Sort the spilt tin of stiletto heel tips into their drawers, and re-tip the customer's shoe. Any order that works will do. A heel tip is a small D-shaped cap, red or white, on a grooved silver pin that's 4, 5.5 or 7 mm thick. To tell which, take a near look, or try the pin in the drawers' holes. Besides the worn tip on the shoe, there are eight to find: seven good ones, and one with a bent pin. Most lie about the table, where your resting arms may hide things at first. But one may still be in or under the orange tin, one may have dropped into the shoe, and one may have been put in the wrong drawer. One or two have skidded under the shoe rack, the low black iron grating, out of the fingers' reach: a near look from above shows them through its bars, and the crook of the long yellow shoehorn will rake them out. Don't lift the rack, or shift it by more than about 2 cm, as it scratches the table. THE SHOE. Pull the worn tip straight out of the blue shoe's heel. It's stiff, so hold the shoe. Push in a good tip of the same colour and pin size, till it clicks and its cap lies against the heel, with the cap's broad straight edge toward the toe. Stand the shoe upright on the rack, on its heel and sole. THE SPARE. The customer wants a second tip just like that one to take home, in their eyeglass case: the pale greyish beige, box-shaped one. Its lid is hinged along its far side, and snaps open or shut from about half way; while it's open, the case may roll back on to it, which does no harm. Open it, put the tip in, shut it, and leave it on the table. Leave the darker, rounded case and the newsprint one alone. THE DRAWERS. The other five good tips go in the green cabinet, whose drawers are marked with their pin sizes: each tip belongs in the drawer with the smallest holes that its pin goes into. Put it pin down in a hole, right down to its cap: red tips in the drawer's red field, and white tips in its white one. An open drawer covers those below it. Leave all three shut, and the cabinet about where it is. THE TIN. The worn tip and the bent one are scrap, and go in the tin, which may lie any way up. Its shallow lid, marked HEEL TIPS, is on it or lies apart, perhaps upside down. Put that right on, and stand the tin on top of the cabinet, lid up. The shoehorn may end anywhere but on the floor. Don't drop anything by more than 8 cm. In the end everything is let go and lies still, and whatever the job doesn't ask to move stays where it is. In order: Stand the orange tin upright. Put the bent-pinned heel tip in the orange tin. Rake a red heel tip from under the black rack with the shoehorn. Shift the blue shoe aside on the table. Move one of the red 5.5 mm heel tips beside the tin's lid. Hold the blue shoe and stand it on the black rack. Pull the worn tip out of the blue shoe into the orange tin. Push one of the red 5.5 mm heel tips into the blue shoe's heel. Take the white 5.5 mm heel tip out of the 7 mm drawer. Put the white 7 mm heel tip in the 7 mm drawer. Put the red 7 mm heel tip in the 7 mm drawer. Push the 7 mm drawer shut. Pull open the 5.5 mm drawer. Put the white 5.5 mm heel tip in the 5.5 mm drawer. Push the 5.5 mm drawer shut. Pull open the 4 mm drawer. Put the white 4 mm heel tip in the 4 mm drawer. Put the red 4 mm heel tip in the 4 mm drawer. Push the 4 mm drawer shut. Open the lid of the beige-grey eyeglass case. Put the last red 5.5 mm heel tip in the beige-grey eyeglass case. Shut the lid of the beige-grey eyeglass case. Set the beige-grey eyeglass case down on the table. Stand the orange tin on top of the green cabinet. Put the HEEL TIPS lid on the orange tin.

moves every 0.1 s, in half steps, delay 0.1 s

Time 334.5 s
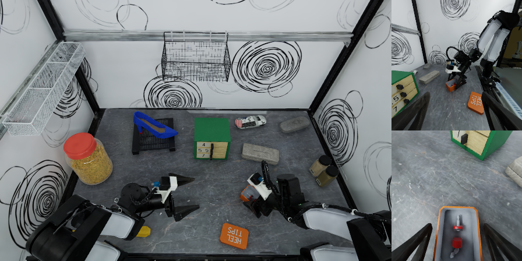C549 R552709346449569550570500572089 L497666330599493515515500401090

R508512494497504497500
R507508496
R505506497
R502504499
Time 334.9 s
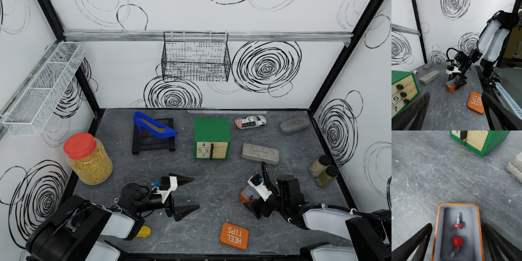C549 R553710345450571550571500571089 L497666330599493515515500401090

hold
hold
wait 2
R500500500500500500492
R500500500500500500492
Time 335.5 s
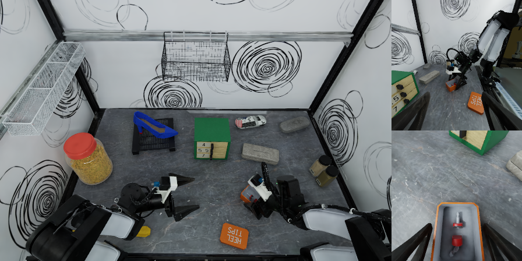C549 R553711345450571550571500570087 L497666330599493515515500401090

R500500500500500500484
R500500500500500500484
R500500500500500500484
R500498500500500500484
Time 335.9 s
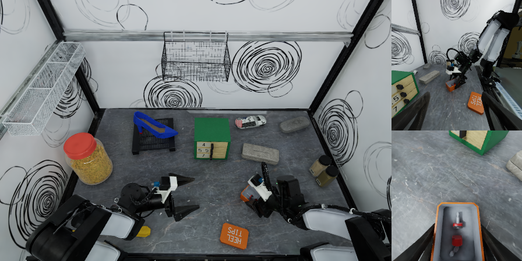C549 R553711345450571550571500570066 L497666330599493515515500401090

R500500500500500500484
R500500500500500500484
R500500500500500500492
R500500500500500500492
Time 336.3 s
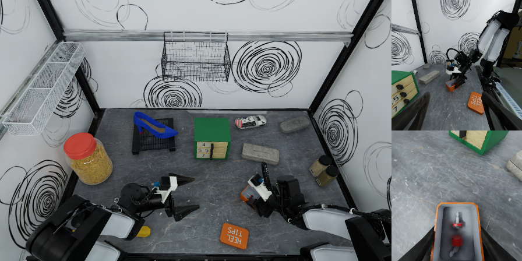C549 R553711345450571550571500570061 L497666330599493515515500401090

R500500500500500500492
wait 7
R508496479487502496490
R516492459473506492490
R523464465470518489490
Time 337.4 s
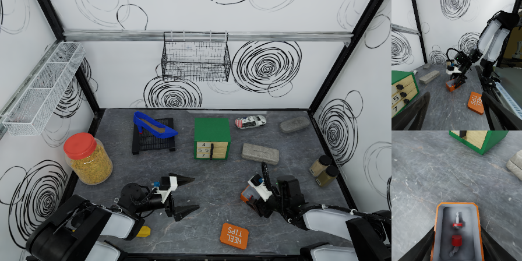C549 R553710344451572549571501570061 L497666330599493515515500401090

R522436481472528490490
R505396526478544489490
R492374556483558489490
R476372576485564487490
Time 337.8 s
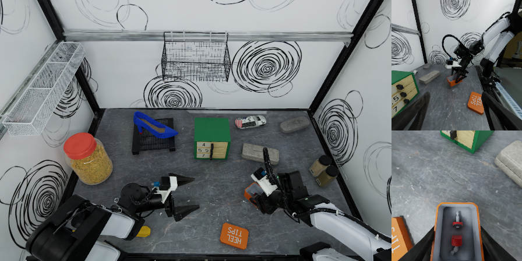C549 R554699345461579548580504560061 L497666330599493515515500401090

R471382583489566488490
R471402583491566489490 L520552516484498525500
R471410583495566488490 L540604533469494549500
R468414587501564490490 L568626530471502571500
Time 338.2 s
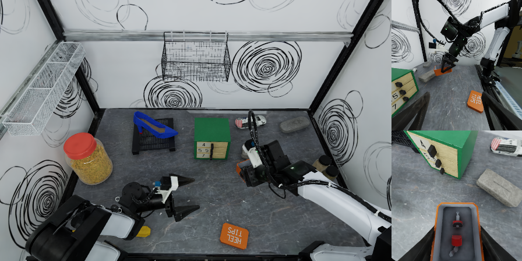C549 R545680359477582552593502537061 L498669331599498515515497401090

R466414588505562491490 L582632520477510585500
R465422590510558493490 L576622491487518588500
R465428590513556491490 L562620468492524590500
R463440589517552492490 L539612445499530589500
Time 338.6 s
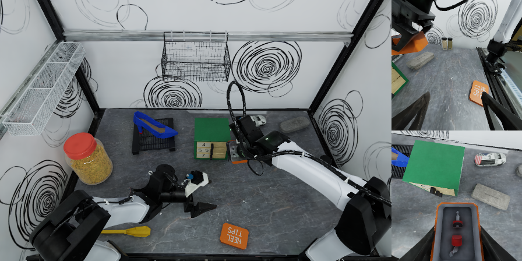C549 R535669375494582557599499511061 L513681334595531508510494401090

R461446589519550493490 L524602434504536587500
R459462590523546494490 L509586426510540580500
R456470593524542497490 L500576421513544577500
R452496592521534498490 L502564423514544565500
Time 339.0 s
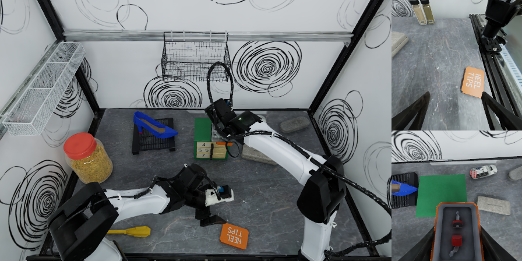C549 R524663391507578563599499490061 L522692324577563493492498400090

R450514594521526498490 L508554429515542555500
R467530571516518496490 L514548446510532536500
R479534550510510495490 L521544458505522520500
R495510526507506496490 L513530479503512511500
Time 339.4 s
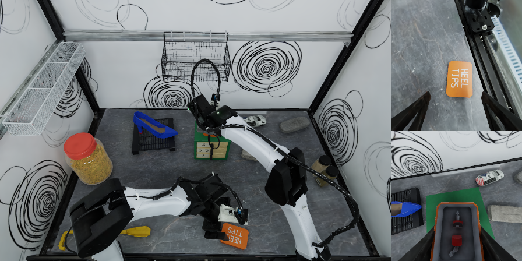C549 R515671404514574566598500480061 L526699313558580484473500404090

R499482518511506499490 L509512492503506505500
R502464515515506500490 L510498501
R502464515513504500490 L510494501
R502468513513504500490 L510494501
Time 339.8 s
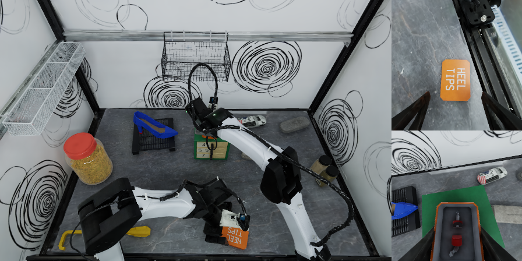C549 R514674405515575565598499479061 L526703311554582482471499404090

R503468511511504499490 L511492499
R504474509509504498490 L509494498
R503482505507502498490 L503500497
R504496501 L499504498
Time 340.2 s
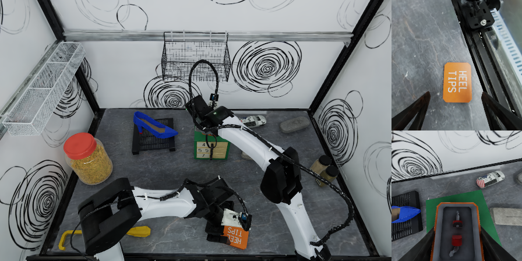C549 R514670407516572568597500477061 L527701312555582483470501405090

R502506499 L497506497
R499506498 L499502498
R499506498 L500500500
R499506498
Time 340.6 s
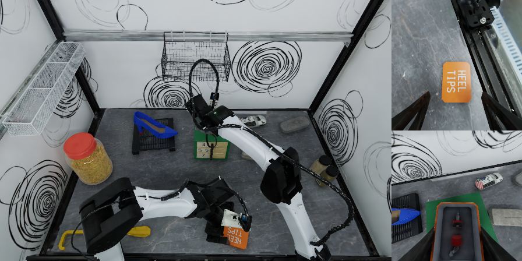C549 R515669407517571569597500477061 L527702311554582482469500405090

R499508498
R499506498
R499504498
hold
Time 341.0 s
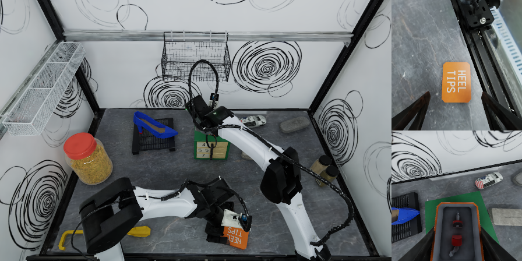C549 R515670407517571568597499477061 L527702311554582482469500405090

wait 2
R498512501497500503490
R494522500496498505490
R496530501494498505490
R496534499493498504490
R496520501494500505490
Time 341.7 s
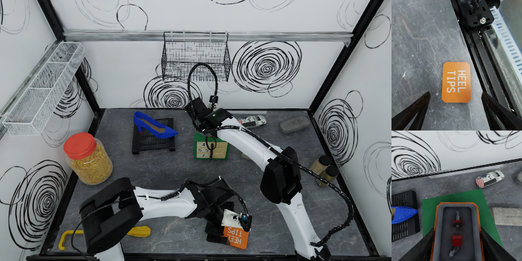C549 R515673407517572567597498477061 L527702311554582482469500405090

R497516503496500505490
R497516503494500505490
R499516504494500505490
R499516502
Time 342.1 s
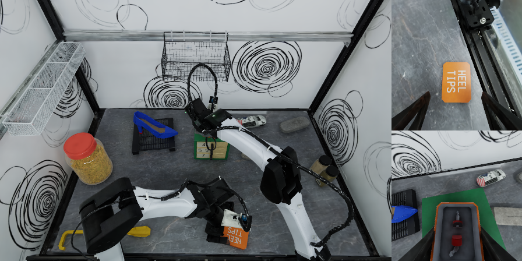C549 R514674407517572567597498478061 L527702311554582482469500405090

R499512502
R498510501
R499510502
R499508502
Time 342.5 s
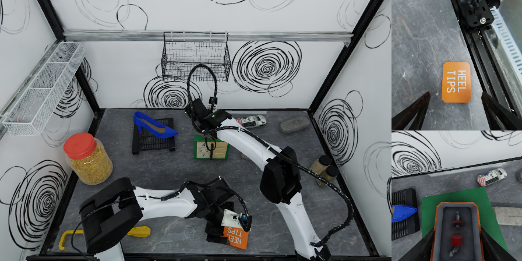C549 R514675406516573566598499478061 L527702311554582482469500405090

R499504502
hold
hold
hold
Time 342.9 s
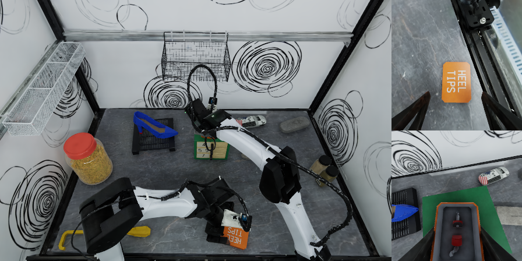C549 R513675407515574566598500478061 L527702311554582482469500405090

hold
hold
R502502499501500498528
R502504499501500498528
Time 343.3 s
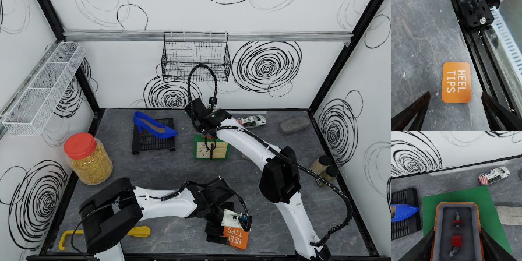C549 R513675407515574566598500478065 L527702311554582482469500405090

R502504499501500498519
hold
hold
hold
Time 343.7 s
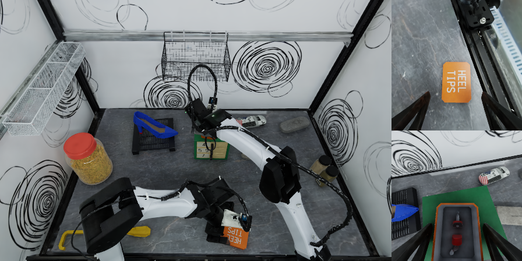C549 R513676407515574566598500478088 L527702311554582482469500405090

hold
R502494501
R500492500
R500492500
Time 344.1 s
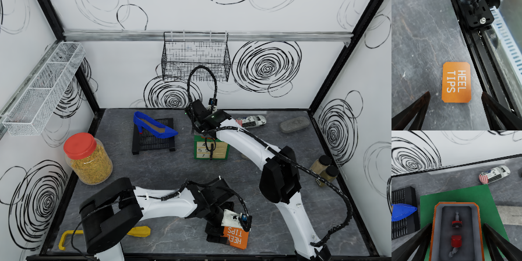C549 R514677407515574565598500478088 L527702311554582482469500405090

R506476473495502496500
R510460445490502493500
R513428433488504497500
R510390430492504506500
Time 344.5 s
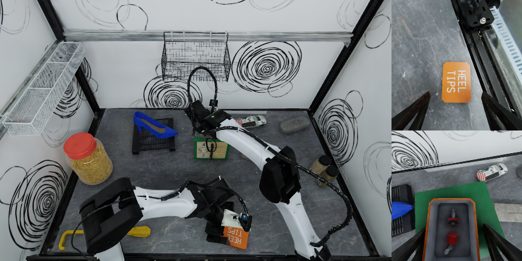C549 R515677404518576562597496477088 L527702311554582482469500405090

R539370432492508521500
R574370434490514533500
R608400432484518539500
R633434439482520541500
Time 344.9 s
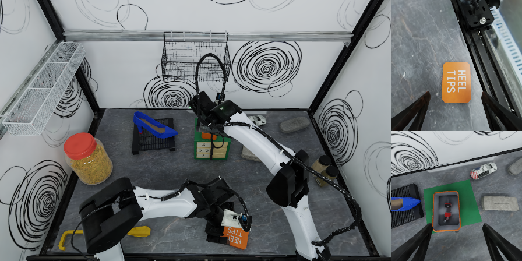C549 R521661396514579559596503474088 L527702311554582482469500405090

R640476441478520539500 L515514500501500496500
R629498444478516539500 L531528501502498492500
R621508450483514543500 L532540497502498494500
R617508455487512544500 L528544491501498498500
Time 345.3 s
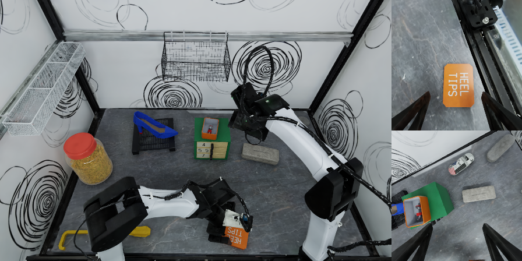C549 R548657387509587548589514458088 L529704312555581483469501405090

R614508460492512541500 L517538491
R606510466498512537500 L511536491499498502500
R582518470498510527500 L503530490
R562522472497510518500 L496528491498498506500
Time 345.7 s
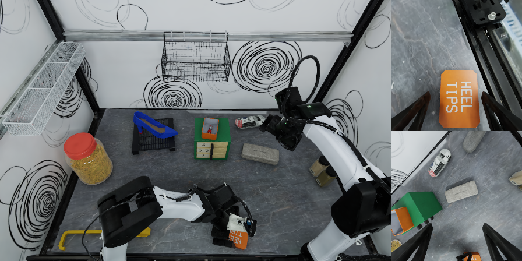C549 R573661380502591542578525443088 L533710311556581482468501405090

R525510485500502513500 L494520492
R498498493504496509500 L492516493498498506500
R486486498506492508500 L492510493
R484482499507494506500 L493508494
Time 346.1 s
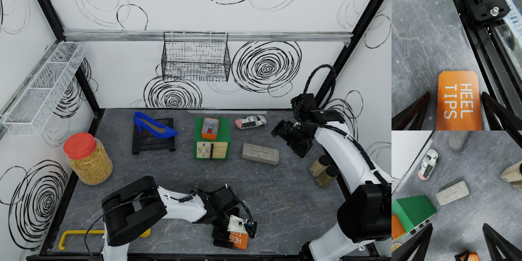C549 R581666378500592539574526438088 L533712310555581482468501405090

R486482498505494506500 L493508494
R487484496503494505500 L493508494
R488488497503494505500 L493508496
R492490498 L492508498
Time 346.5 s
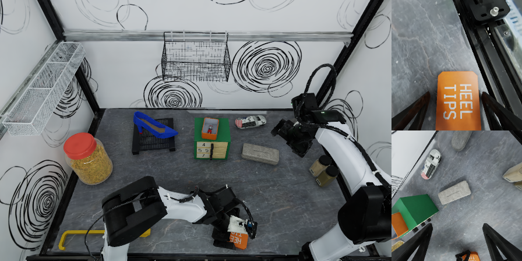C549 R580664378498591541574528439088 L533712310555582482468501405090

R494494498 L492508498
R498498499 L492508498
L493506496
L495506496
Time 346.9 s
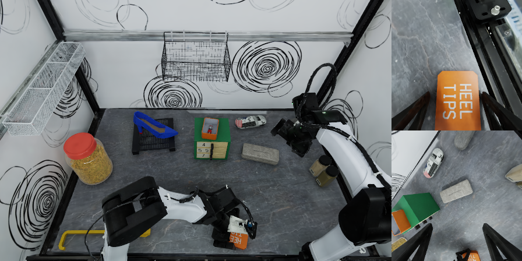C549 R579664378496591541575530441088 L533712310555582482469500405090

L496502499
hold
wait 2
L500500500500500500495
L500500500500500500495
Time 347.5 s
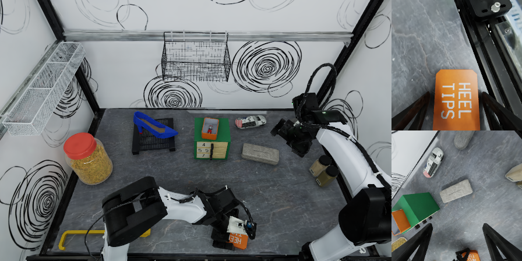C549 R579664377496591541575530441088 L532713310554582482469500405089

L500500500500500500490
L500500500500500500490
L500500500500500500490
L500500500500500500490
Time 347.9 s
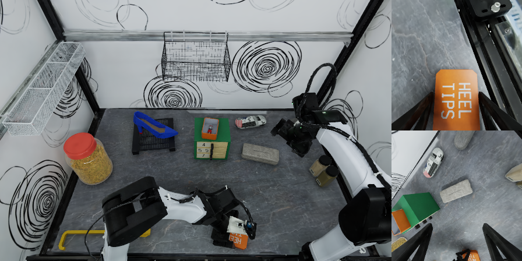C549 R579663377496591541575530441088 L532713310554582482469500405075

L500500500500500500490
L500500500500500500490
L500500500500500500490
L500500500500500500495
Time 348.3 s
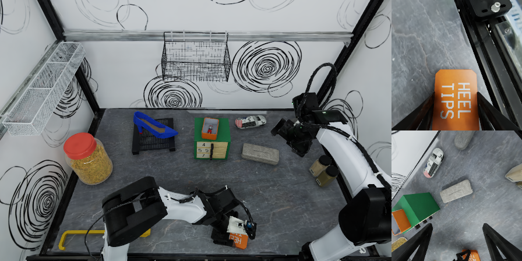C549 R579663377496591541575530441088 L532713310554582482469500405068

L500500500500500500495
L487482496496498507495
L473464494494496515505
L465430513493480517500
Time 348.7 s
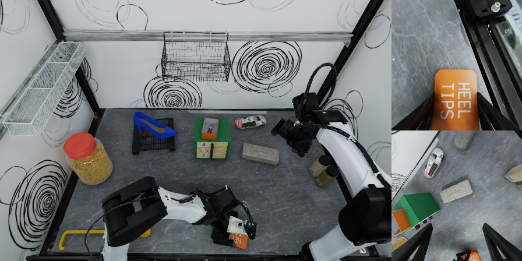C549 R579663378496591541575530441088 L532713309553583482469499405068

L465400535495466515500
L469374576500444508500
L468360609503426503500
L460368630504414501500
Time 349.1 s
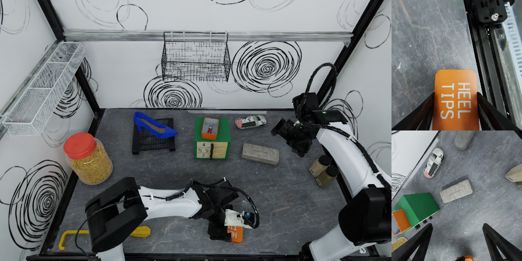C549 R579663378496591541575530441088 L526701314549586488485494401068

L452376634502410501500
L452386636501408496500
L449388639502406494500
L448390643505404489500
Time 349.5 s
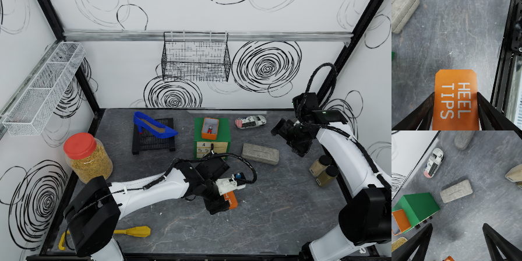C549 R579663378496591541575530441088 L520685335548587510529495404068

L448388647508402486500
L447394651509402482500
L448400656510402480500
L453418661510404480500
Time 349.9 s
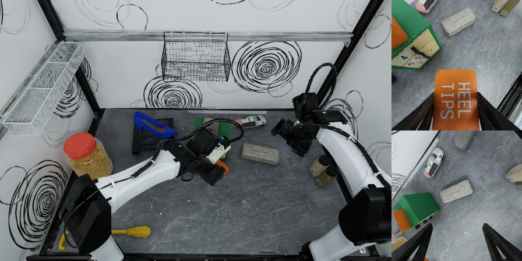C549 R579663378496591541575530441088 L513671357543584534569494428068

L454434664510408480500
L465454656512422481500
L473466648514434481500
L487486615512456487500
